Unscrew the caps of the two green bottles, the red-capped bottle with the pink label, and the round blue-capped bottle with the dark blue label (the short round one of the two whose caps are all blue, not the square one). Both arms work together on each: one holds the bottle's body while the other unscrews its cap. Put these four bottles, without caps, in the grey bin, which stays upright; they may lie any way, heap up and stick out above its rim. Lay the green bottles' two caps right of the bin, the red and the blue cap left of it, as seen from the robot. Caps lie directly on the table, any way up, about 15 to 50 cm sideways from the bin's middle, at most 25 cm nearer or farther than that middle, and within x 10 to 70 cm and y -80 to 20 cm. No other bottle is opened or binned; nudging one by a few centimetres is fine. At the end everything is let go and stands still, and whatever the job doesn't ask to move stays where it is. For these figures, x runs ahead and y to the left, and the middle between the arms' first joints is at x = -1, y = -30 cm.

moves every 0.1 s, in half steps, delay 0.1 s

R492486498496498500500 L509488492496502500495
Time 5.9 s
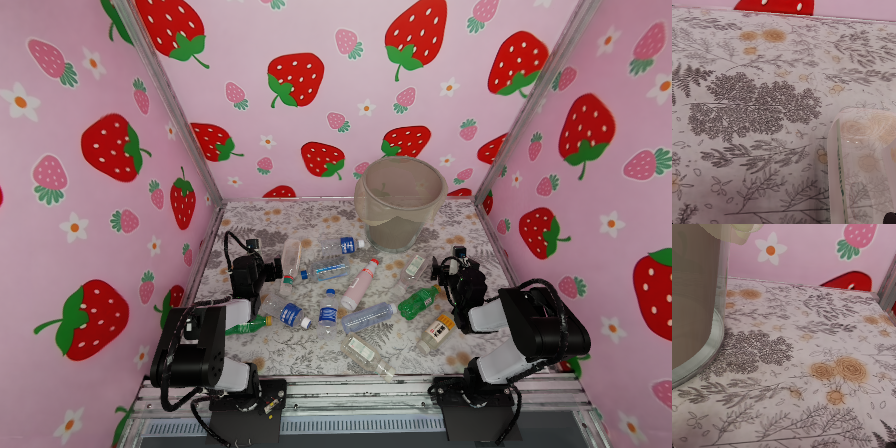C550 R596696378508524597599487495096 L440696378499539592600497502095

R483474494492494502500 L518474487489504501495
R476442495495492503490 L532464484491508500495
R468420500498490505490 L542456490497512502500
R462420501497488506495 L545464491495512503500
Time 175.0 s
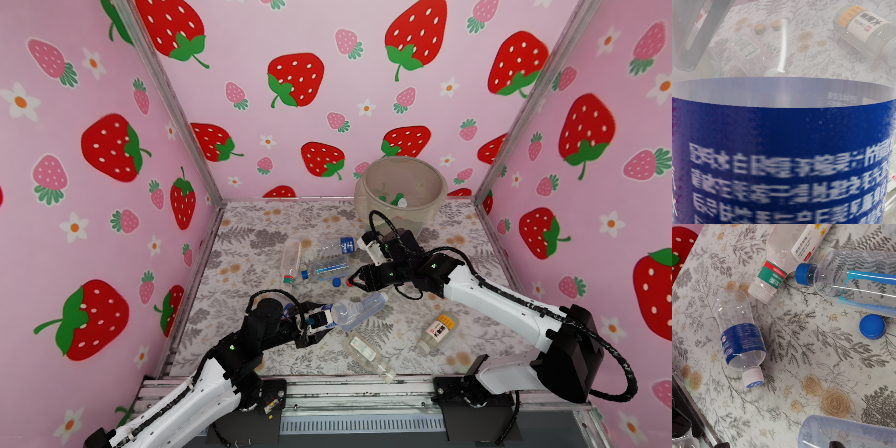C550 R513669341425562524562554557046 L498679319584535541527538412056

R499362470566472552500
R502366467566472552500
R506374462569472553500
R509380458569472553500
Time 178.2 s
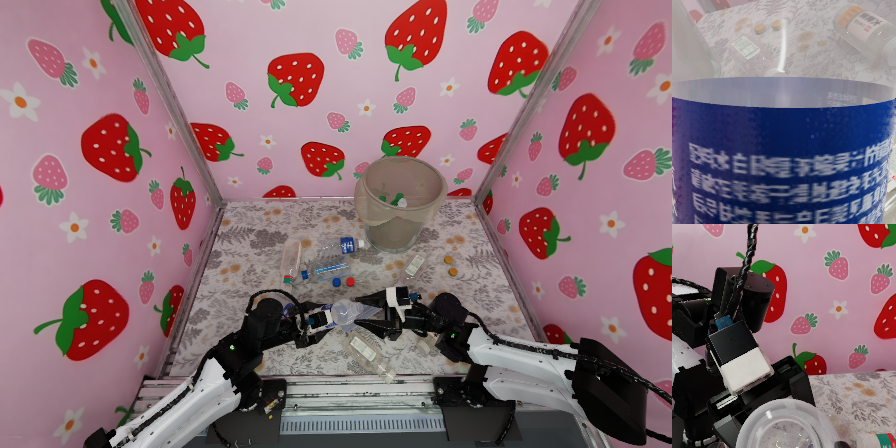C550 R510653314401487508507502600050 L498679319584535541527538412056

hold
R500506500
R500506500
R500506500
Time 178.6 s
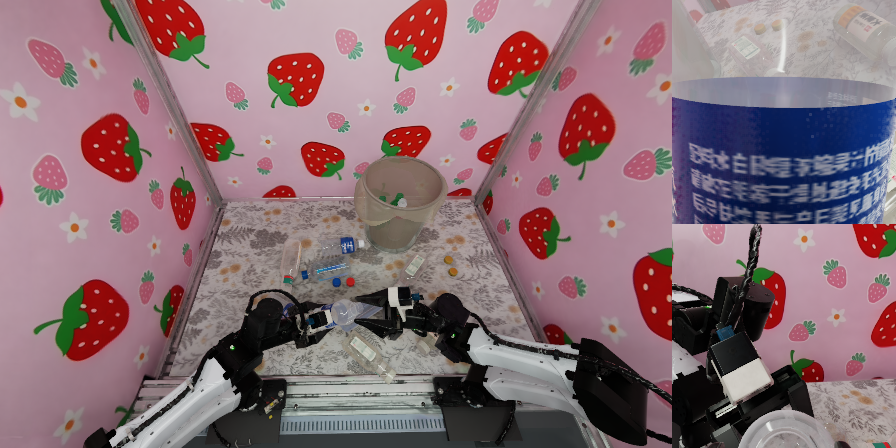C550 R510652314401485508508501600050 L498679319584535541527538412056

R500506500
R500506500
R500506500
R500506500
R500506500
R500506500
R500506500
R500506500
R500504500
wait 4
R499500503501496497500
R497500506501492497500
R494496510502486495500
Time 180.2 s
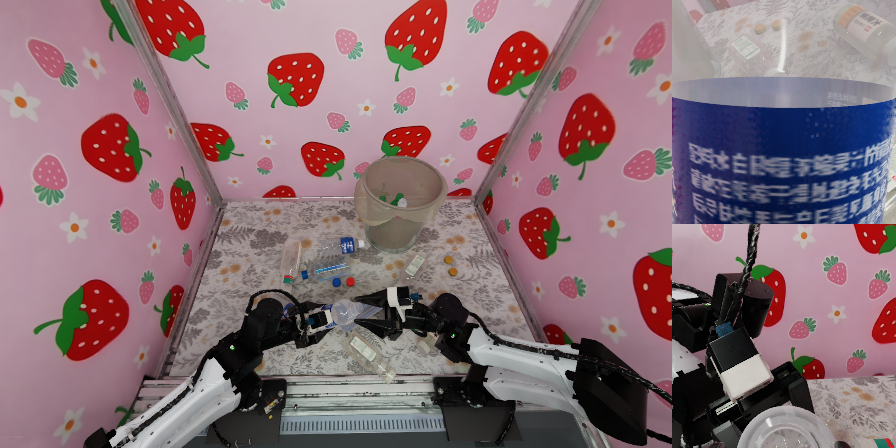C550 R510653314401487508507502600050 L498679319584535541527538412056

R491490512502480495500
R491486508502480496500
R495490498502484499500
R496496493502488499500
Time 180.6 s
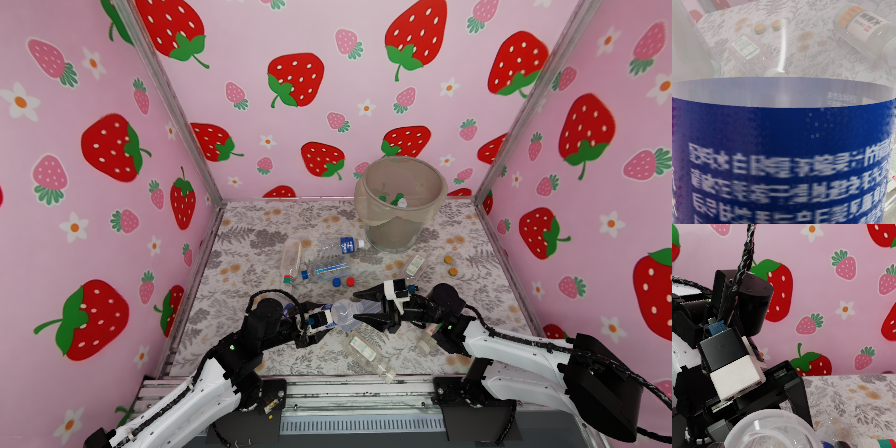C550 R509653316401489502502502600050 L498679319584535541527538412056

R497494495502492499500
R497494499
R499494503
R499494503
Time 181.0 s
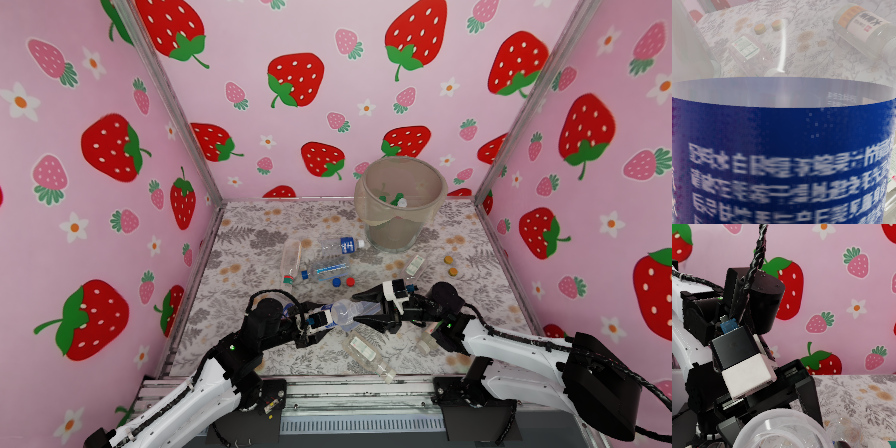C550 R509653315401490498498503600050 L498679319584535541527538412056

R499496503
hold
hold
hold
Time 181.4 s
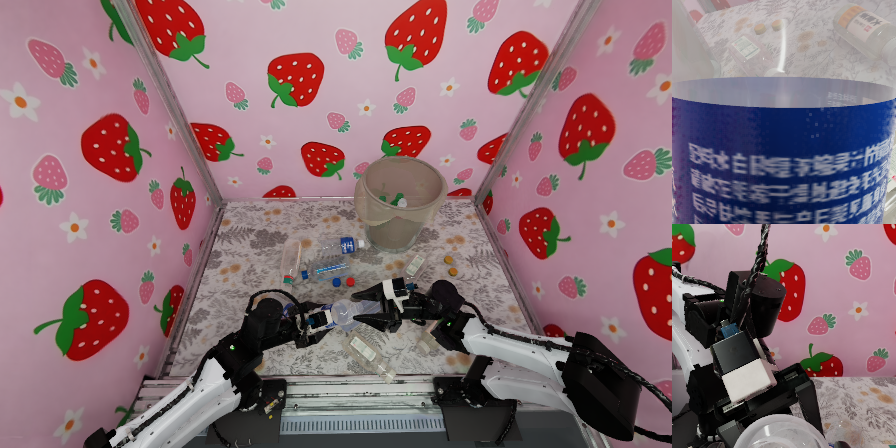C550 R509652315401490497497502600050 L498679319584535541527538412056

hold
R494500501
R489500501
R491500500500502500460
R496496500501502502460
R498494501502504503468
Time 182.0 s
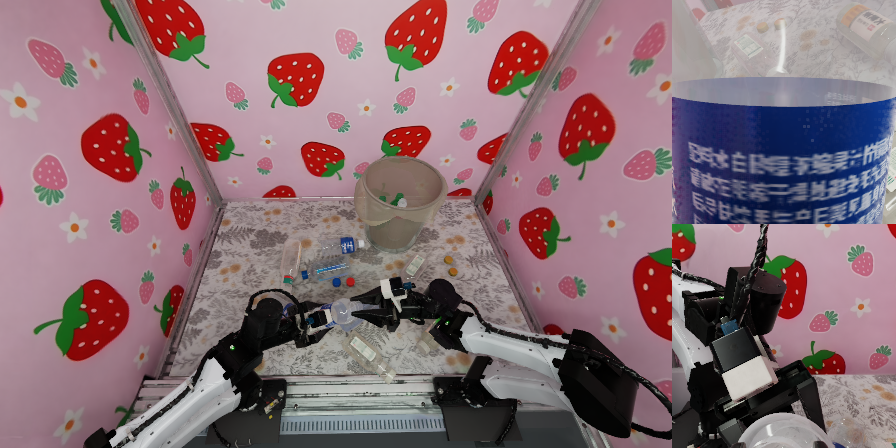C550 R508653316401491497496503600029 L498679320584535542528538412056

R498494501502504503471 L503500498
R498494501502504503471
R498494501502504503471
R498494501 L502500499500502500522
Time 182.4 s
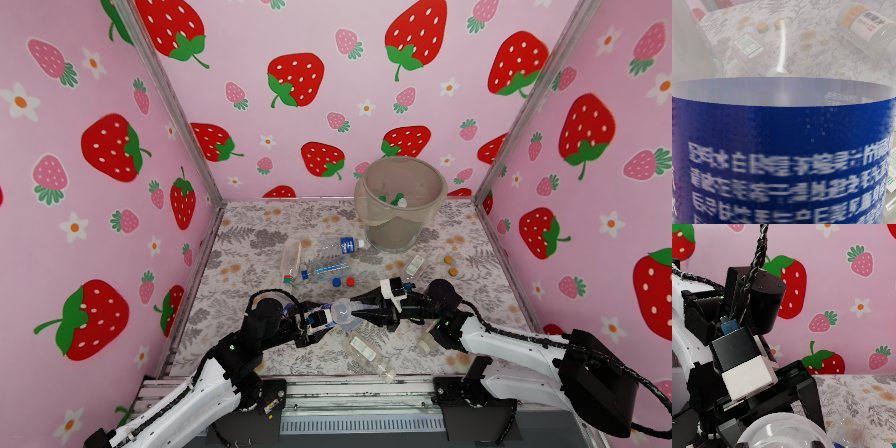C550 R508653316401491497496503600029 L498679320584535542528538412056

R498494501 L502500499500500500522
R501496502 L502502499500500500514
hold
L498504501
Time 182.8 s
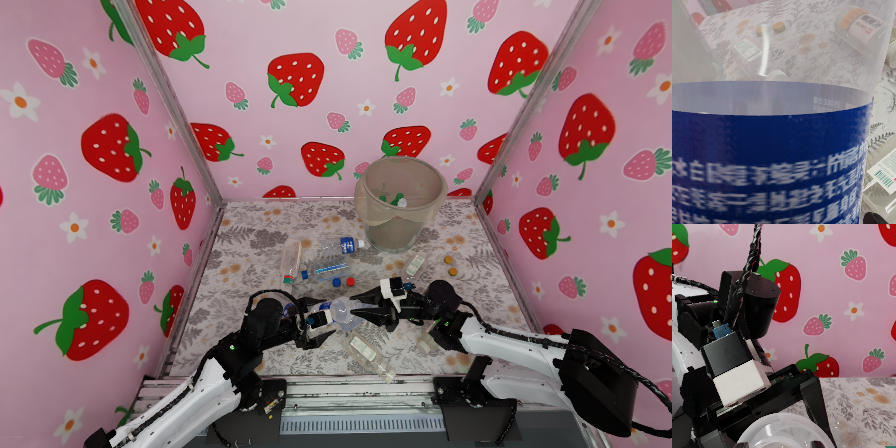C550 R508652316401489499499502600029 L498678320584534541528539412077

R501502497 L498506501
R519482501 L491502496498500504500
R538460506499500498490 L482498492
R546438520499506498490 L477494488
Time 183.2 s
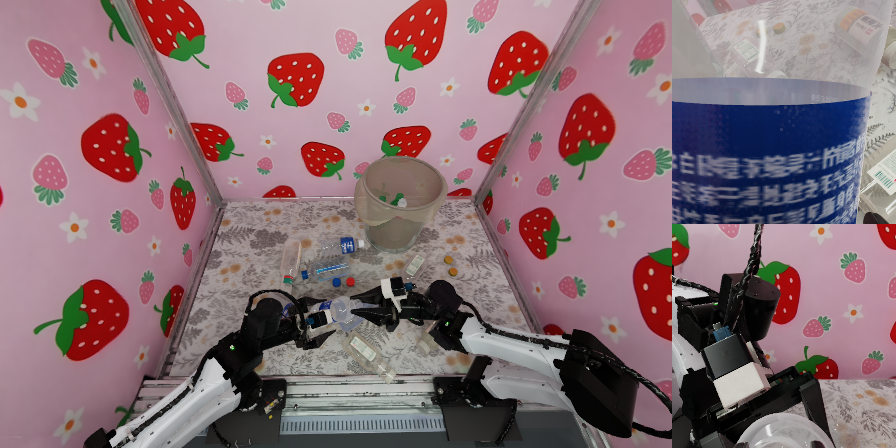C550 R509651316401489499499502600029 L498678319584534541527539412078

R543426531500512496490 L476490486499502503500
R529442534496512493490 L479496484496504505500
R523458540491516489490 L481500483494506506505
R520468548490520487490 L481496483495506503505
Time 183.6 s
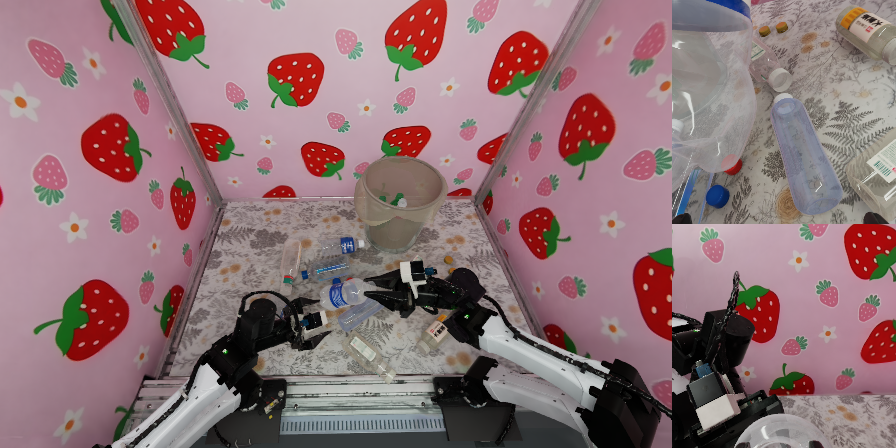C550 R515637322401486507507498600028 L495677319584534542527540412079

R521460557493524488490 L481492483497504502500
R519468546497520490490 L487494485
R520466548497520490490 L488494484
R523466553496522489490 L484494484
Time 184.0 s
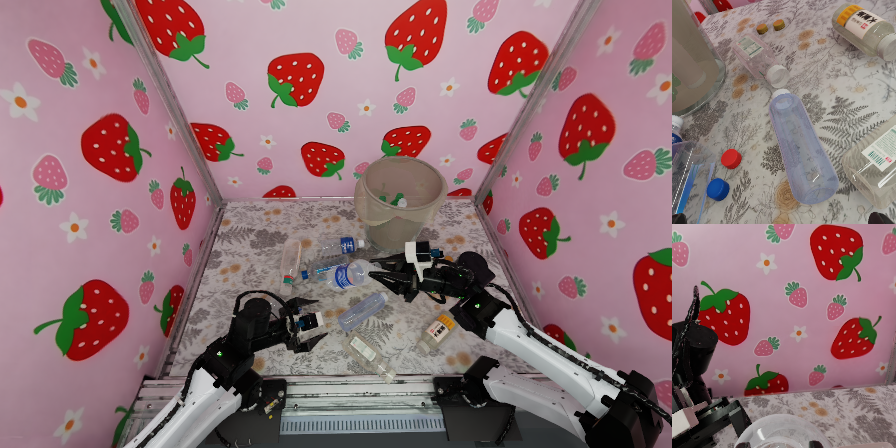C550 R518630330402489517517499599028 L493676317584535541526539412082

R527452563497528490490 L480490486
R519468549496522493490 L485492486
R520476551495522491490 L487494485
R522478559494524490490 L485494481
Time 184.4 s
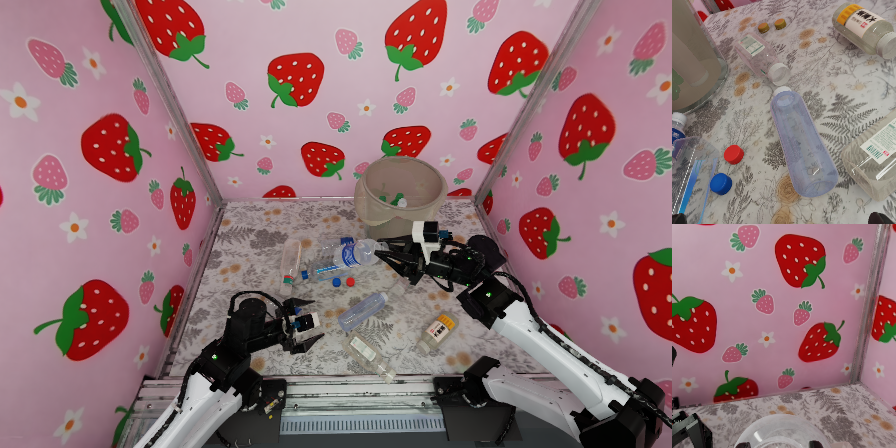C550 R522621338405490528528497596028 L491675317584535541527539412082

R526466566497526490490 L482490485
R530458566500526491490 L480488486497500499505
R531460567499526489490 L477488488497498499505
R526476554497522490490 L481492488
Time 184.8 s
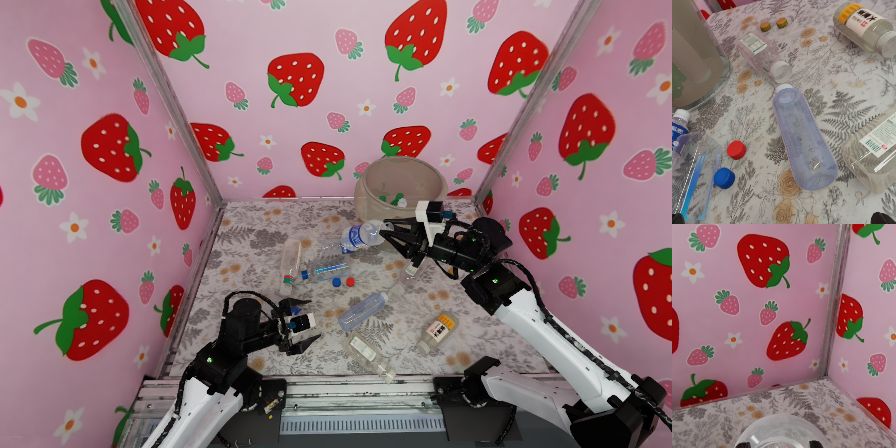C550 R526614348409492540540496591028 L488674316584535542528539412085

R527478556497524490490 L483492494497496499500
R530480561499524489490 L486494499496496500500
R536472572500528488490 L483492507497492499500
R542474578503530489490 L485490513497490499500
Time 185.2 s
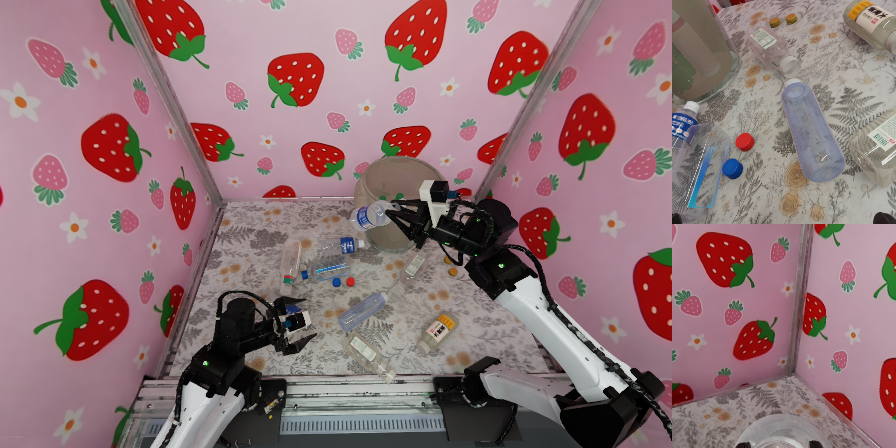C550 R530609358414495551551493586028 L485673317582535546531539414087

R543480577503532489490 L488494519496490500500
R545484576503530489490 L491494521496492500500
R546490577503530489490 L490492527497490499500
R546494577505532488490 L491488528502488499500
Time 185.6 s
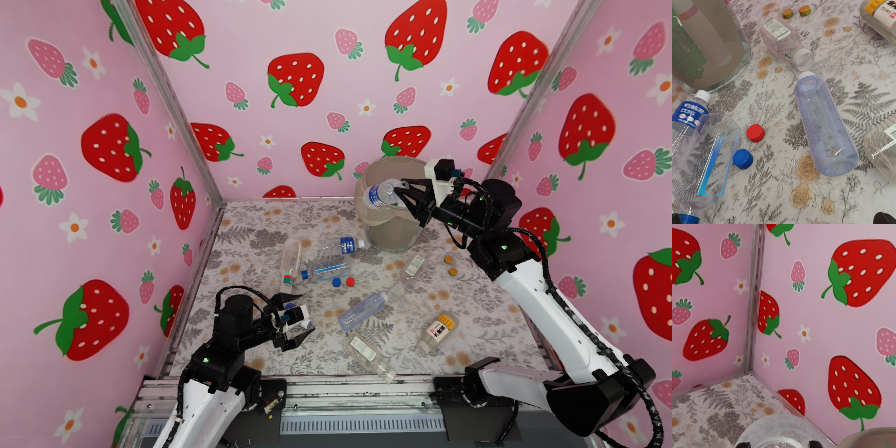C550 R536604371423496563563489576028 L483673320579536549535538414087

R543504579501530486490 L489484529503488498500
R541508580498528485490 L488482532503486498500
R536516583490526483490 L486484536502484499500
R531526583482524480490 L486482536502482499500
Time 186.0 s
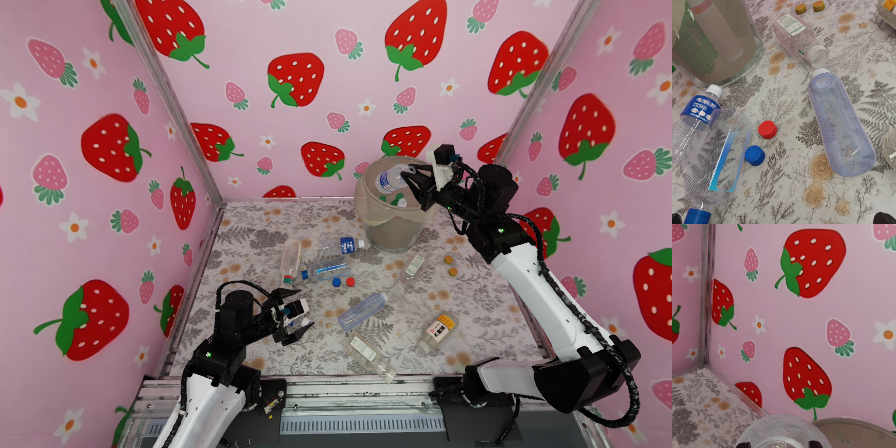C550 R543604386434500575574484565028 L482673325577536553539538416087

R518540580471518477490 L484482537502482499500
R512554574461512476490 L482482538502480499500
R500572562451506475490 L481482536501480497500
R495584551445504476490 L481482536501480497500
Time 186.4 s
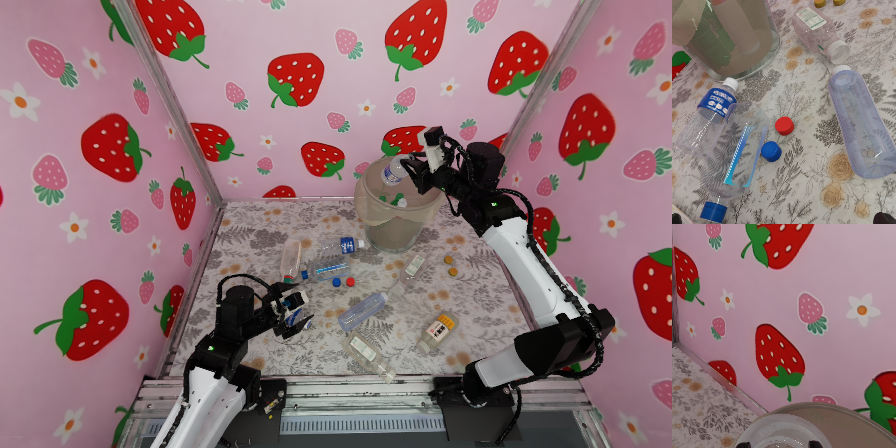C550 R544607398440513579577484561027 L481672329574537557544538419087

R490598543442500475490 L479480535502480496500
R488606536442498478490 L480480537503478498500
R490612531444498479490 L479480535503478498500
R491614526448498481490 L480480537503478498500
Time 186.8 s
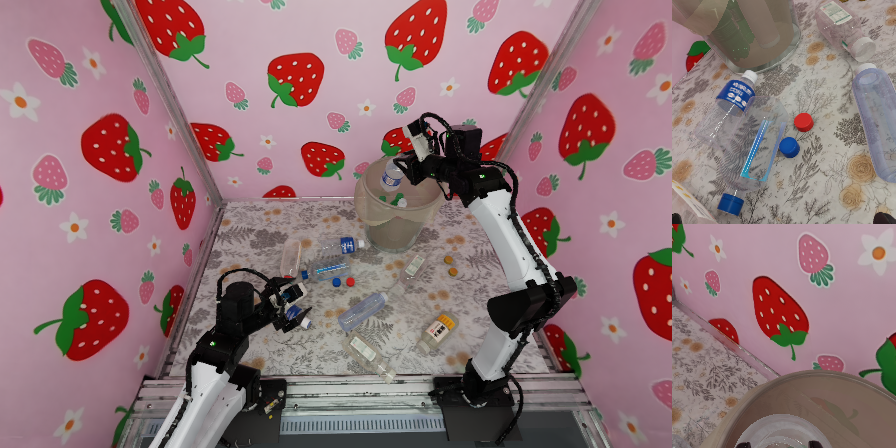C550 R542617408444536574577490563027 L479671333569537562550538422087

R493614520454498484490 L480478537502480496500
R493608516460498486490 L480478537502480496500
R493606516465496487490 L480478534502480496500
R492602518470496492490 L480478530503482498500
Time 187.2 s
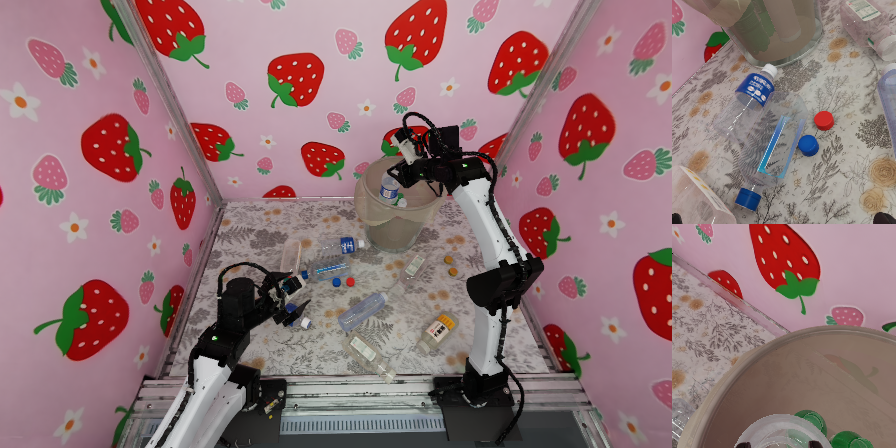C550 R541633414447554566577498564027 L477671338564537567556538426087

R491596517473496492490 L481480527503482498500
R491596517475498493490 L483480526502482496500
R492594518476498495490 L482482529502482496500
R493590516476498495490 L484482528502484496500
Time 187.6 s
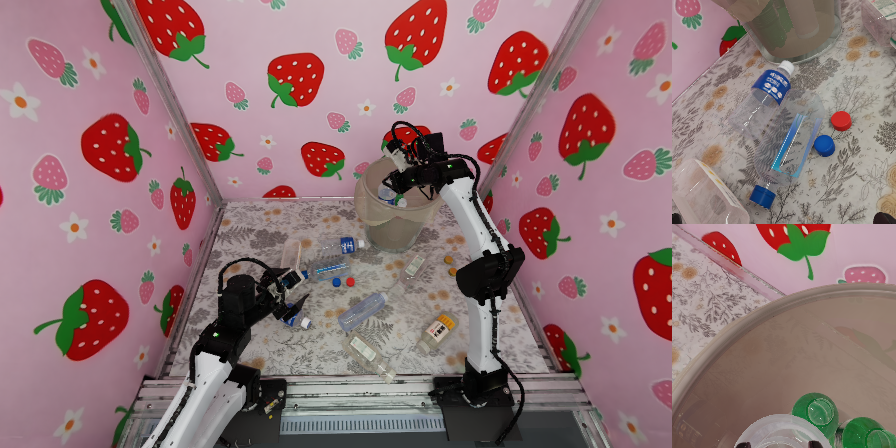C550 R540647418449563559577502564027 L475670341560536571560538430087

R493596516476498495490 L487482521503488498500
R493596513476498495490 L487482514503490498500
R493590508476498495490 L489480509503492498500
R498566504482498496490 L491482508503492498500
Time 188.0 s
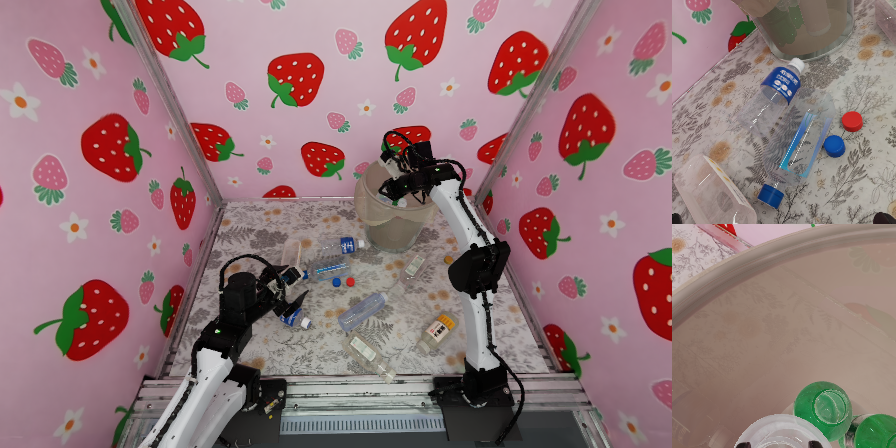C550 R539661421451570552577506564027 L475670343558536573562538432087

R498558501485498497490 L491484508502492496500
R498550497485498497490 L492486507502494496500
R499548498485498497490 L493486504
R497554499485498497490 L495488503
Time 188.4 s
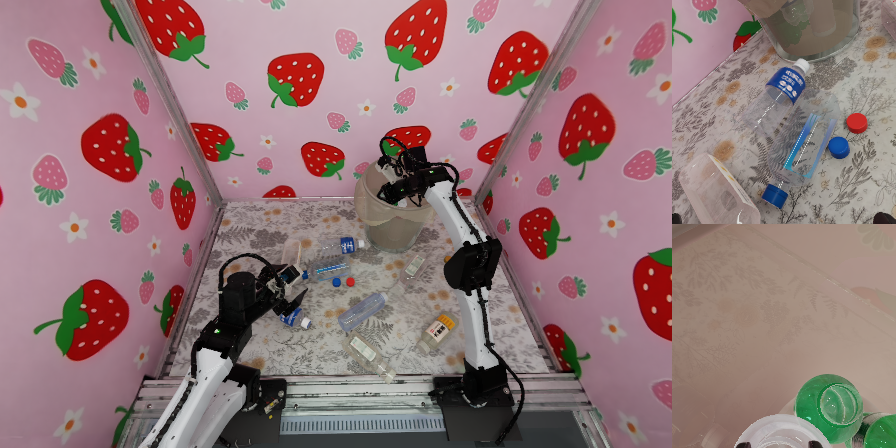C550 R538668423452573549577508563027 L474669344557536574564538433087

R500552496485498497490 L498492501
R500542491486498499490
R501538493487498498490
R501538493487498498490
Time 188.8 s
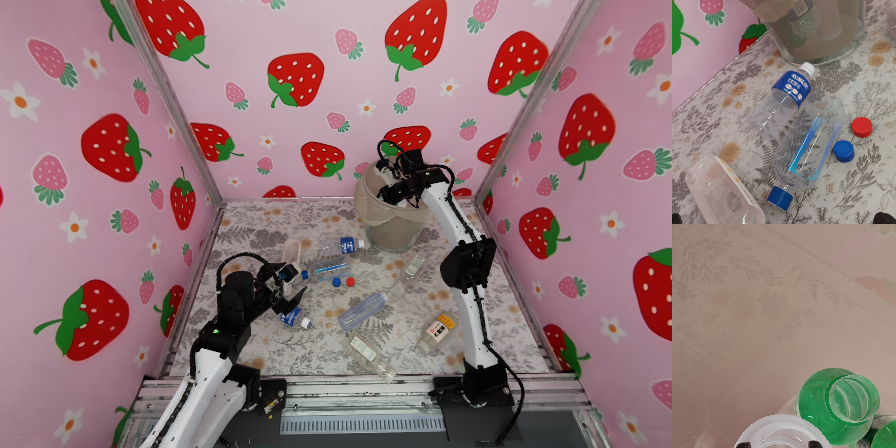C550 R538672424453575547577509563027 L473667344556535575565538434087

R499540494486498499490
R501536493487498498490
R501528493488498500517
R502524487488498500517
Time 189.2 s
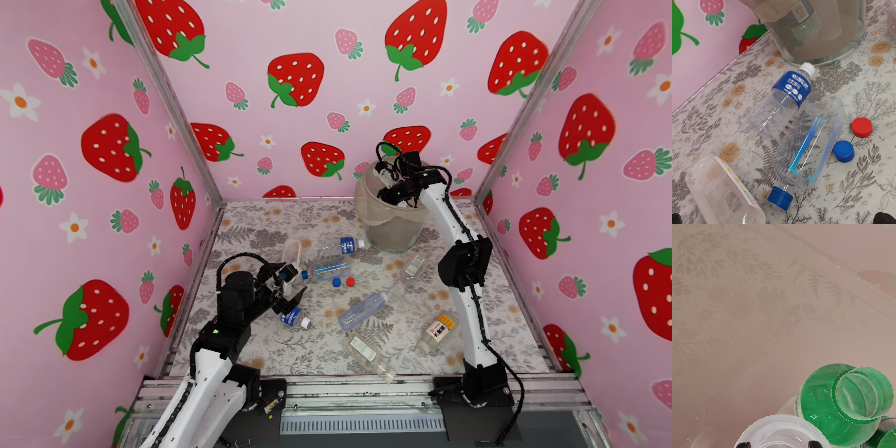C550 R538675425453576546577510563028 L473667344556535575565538434087

R502524487490498499516
R502524487488498500500
R502524487488498500500
R502524487488498500500
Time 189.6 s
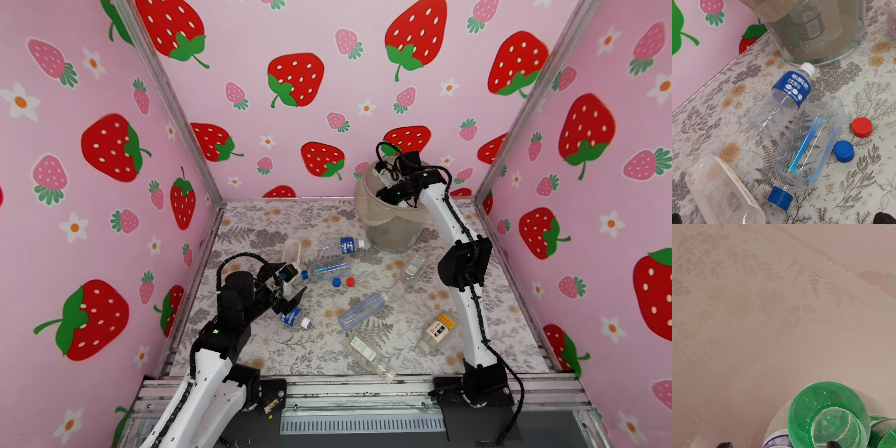C550 R538675425453576546577510563044 L473667344556535575565538434087

R502524487490498499500
R500522488490498499500
R499524489490498499500
R499522489491498500500
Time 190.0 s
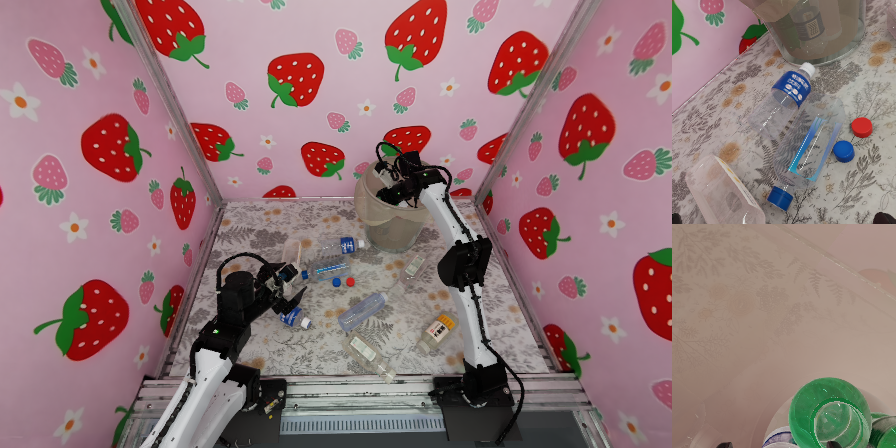C550 R538675424453576545577510563044 L473667344556535575565538434087

R500522491491498500500
R500522491491500500500
R501520490492500498500
R502520492492500498500
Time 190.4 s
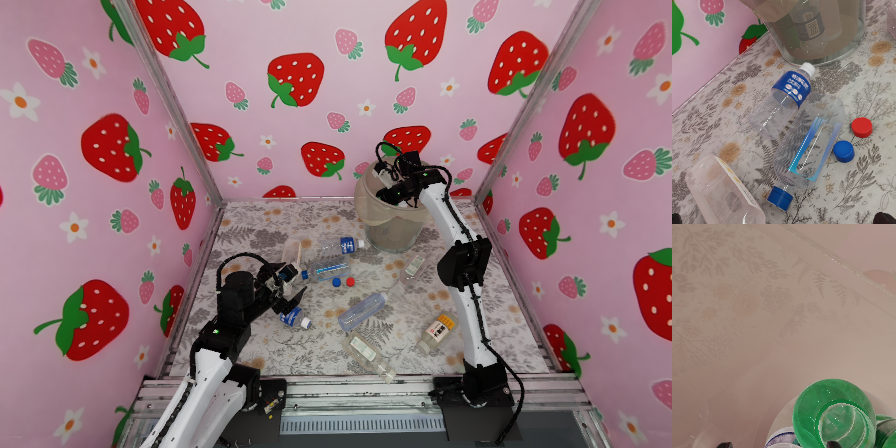C550 R537675424452576544576511564044 L473667344556535575565538434087

R503520494492502498500
R502518495493502499500
R502498492497502499500
R505480488501502502500
R506440483508502502500
R509402474515502506500
R509360467525502507500
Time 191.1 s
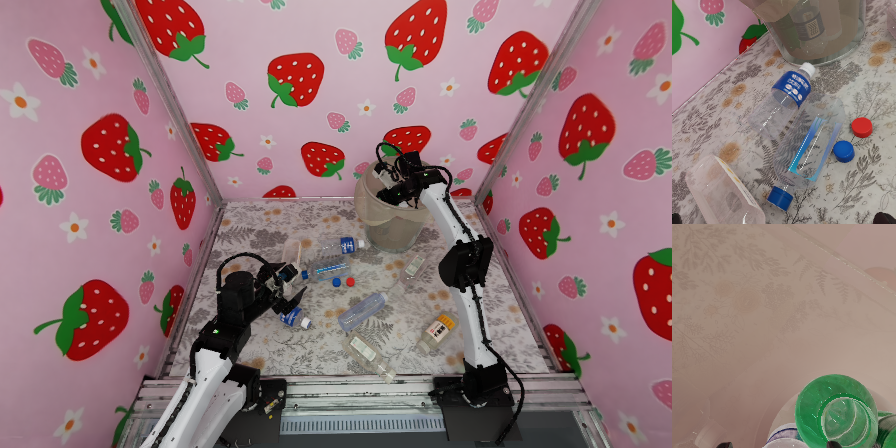C550 R538675423452576543576511564044 L473667344556535575565538434087

R513316465536502512500
R509318479539502512500
R505342493539502512500
R516342479538506511500
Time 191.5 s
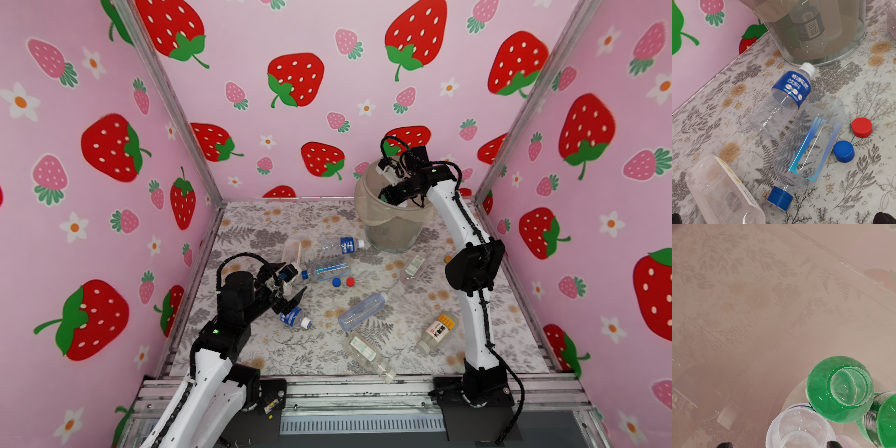C550 R539665417451575545576510564044 L473667344556535575565538434087

R530328464538510511500
R527332471538510511505
R519344485540508510505
R534348471536514507500
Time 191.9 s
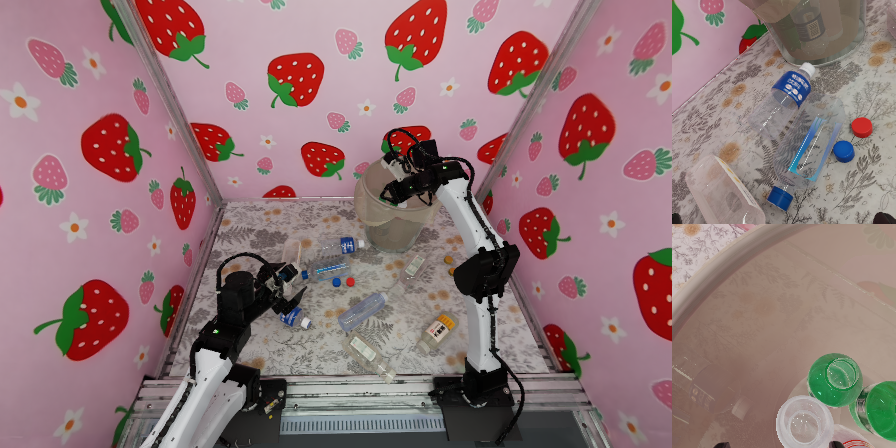C550 R541654412451572549576509564047 L473667344556535575565538434087

R555346455532522505500
R553356459530520504500
R541366475532516505500
R547366464535520505500
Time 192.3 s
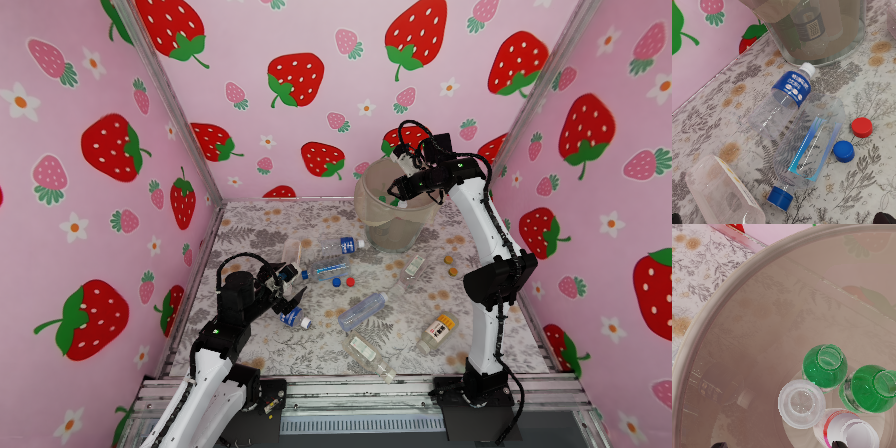C550 R546643406453569555580507560048 L473667344556535575565538434087

R560358448535528505500
R555362455535526505511
R541362475538520506511
R538384474543524508506
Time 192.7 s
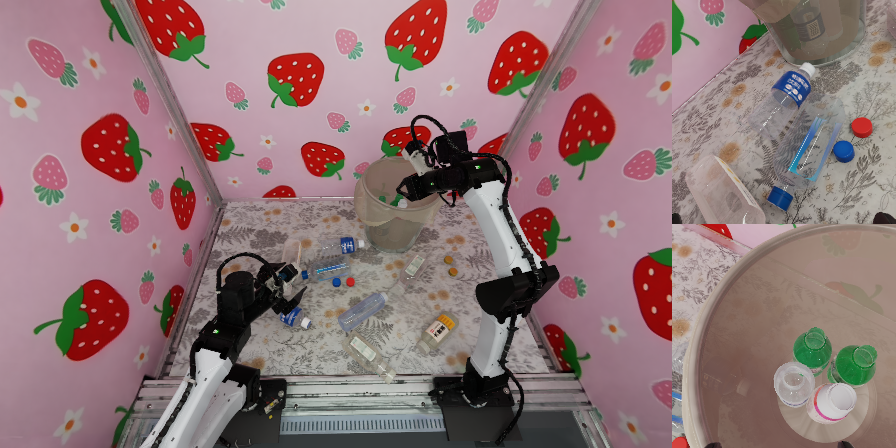C550 R551636400457568560584505554056 L473667344556535575565538434087

R544402464549532509500
R549408449555536512507
R549384456566536515507
R535376473570532518500
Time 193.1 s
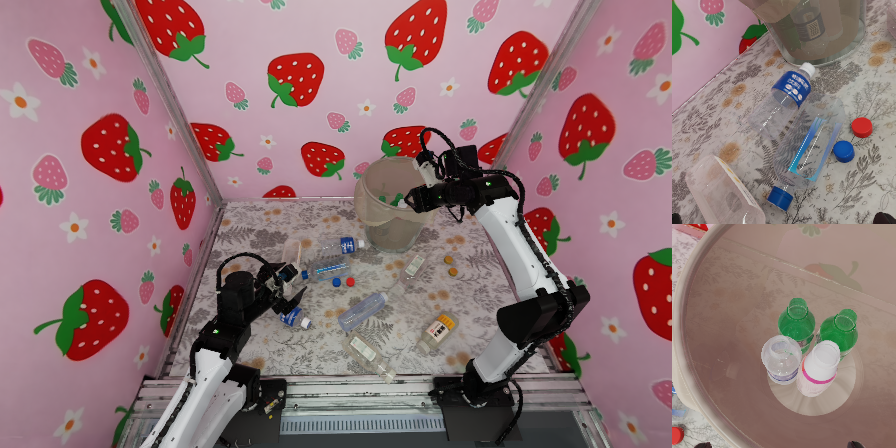C550 R559639390467566568591503542065 L473667344556535575565538434087

R523384496560524517500
R520398503552520514500
R520406503546518513500
R522412490544516512500
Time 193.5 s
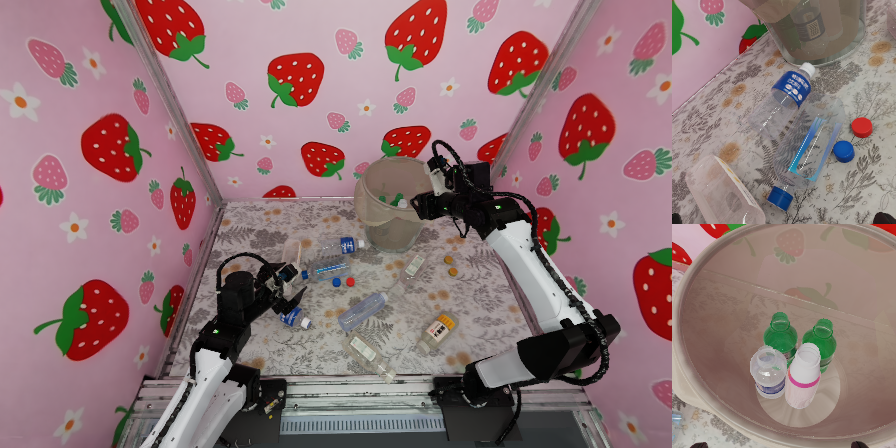C550 R561637388470558576593501536065 L473667344556535575565538434087

R520404486544514512500
R518400487544514512500
R516402488543514510500
R516408488541512511500
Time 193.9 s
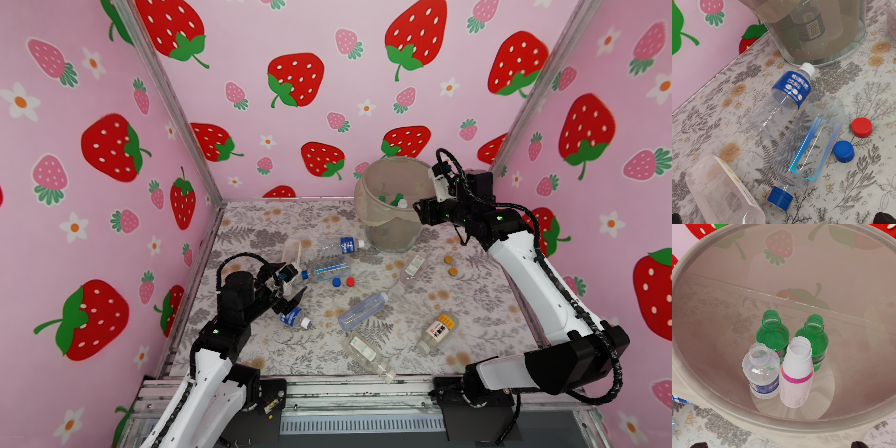C550 R563638386473554579595501532065 L473667344556535575565538434087

R516410488541512511500
R514406492538510511500
R512402498537510509500
R509402500537508509500
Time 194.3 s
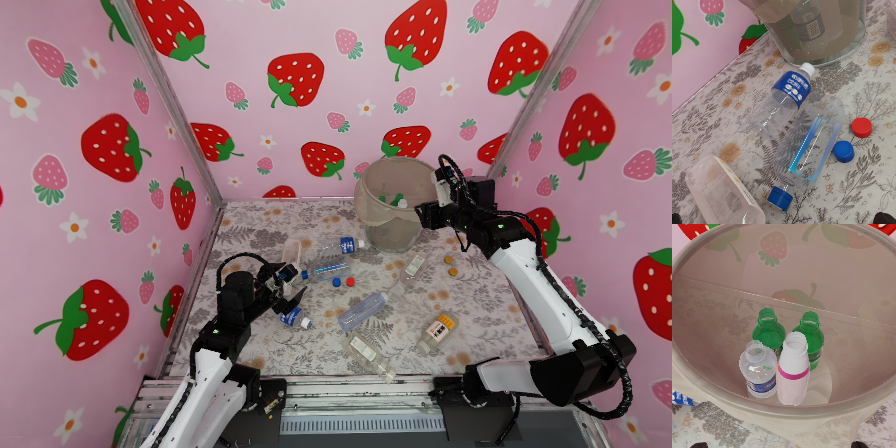C550 R564639384474553581595501530065 L473667344556534575565538434087

R509404500537508509500
R508404498535508510500
R508406498534506508500
R508414498532506507500
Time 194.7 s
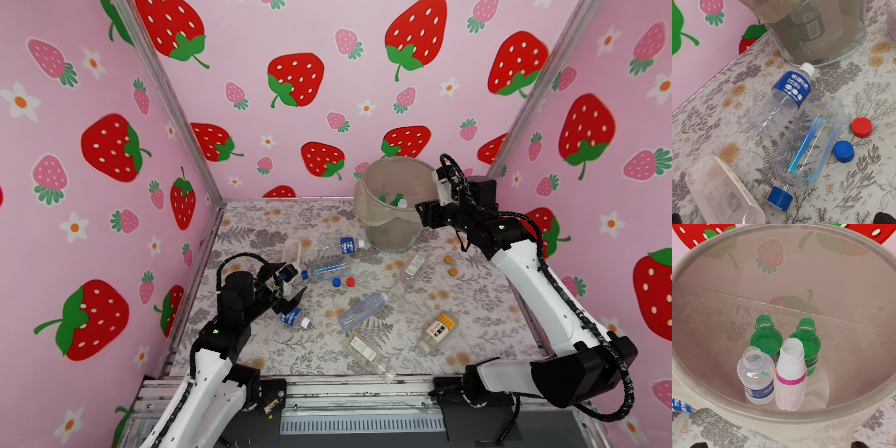C550 R564636385475549583596501528065 L473667344556534575565538434087

R504434502525504507500
R501458506516502505500
R498478508508500502500
R498488505
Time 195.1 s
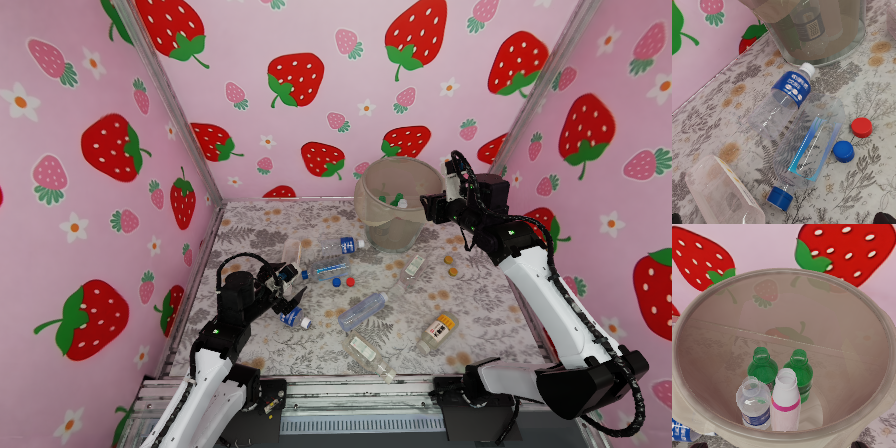C550 R565628384476539589596501526065 L473667344556534575565538434087

R499494503
hold
R499504503
R499504503
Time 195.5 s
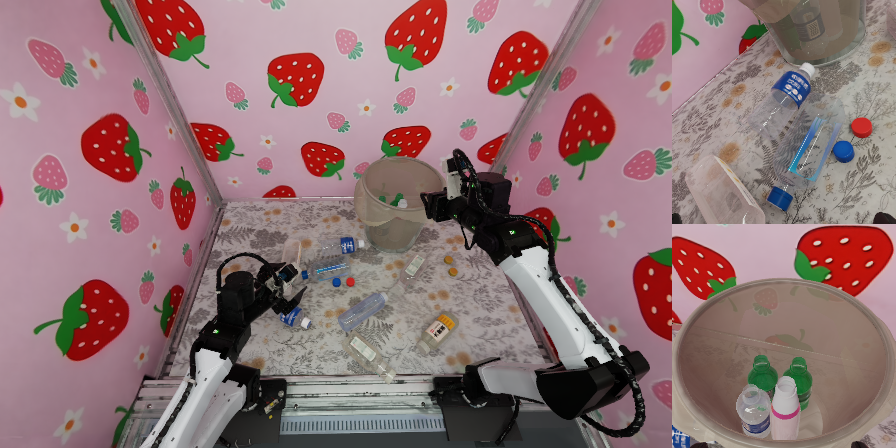C550 R565626385475537589596501526065 L473667344556534575565538434087

R498504501
R498506501
R498510501
R500508500
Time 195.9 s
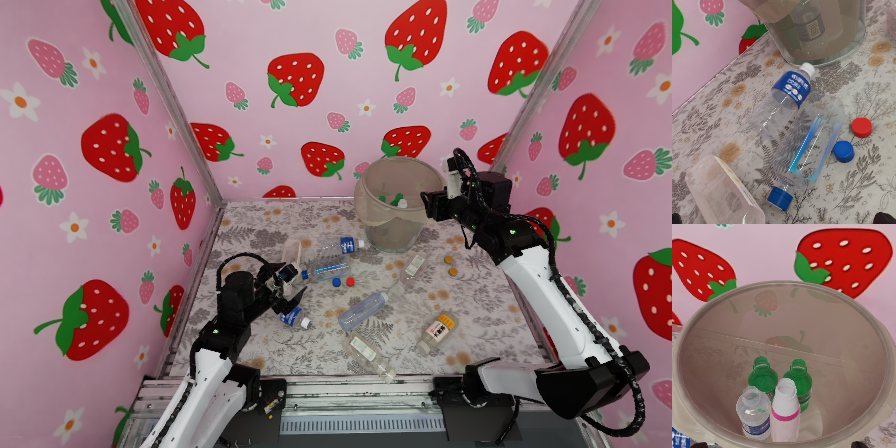C550 R565626385475537590596501526065 L473667344556534575565538434087

R500508500
R502506499
R502506499
R502506499
R500506500
R500506500
R500506500
R500504500
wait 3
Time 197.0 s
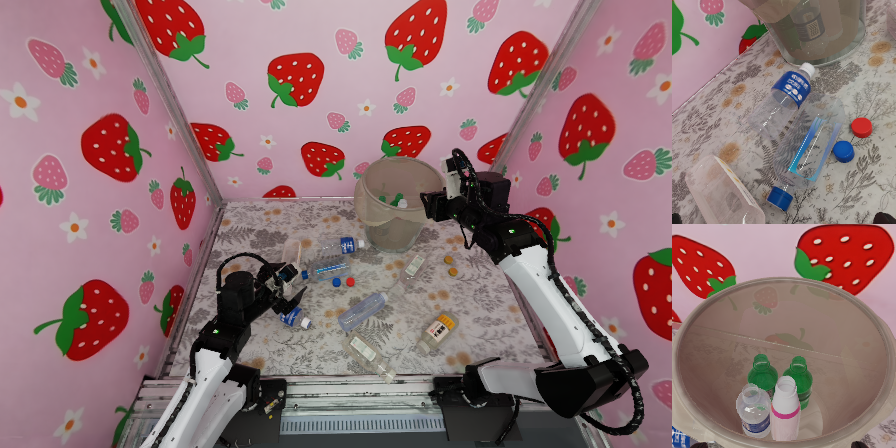C550 R565626385475538589596501526065 L473667344556534575565538434087

hold
hold
hold
hold
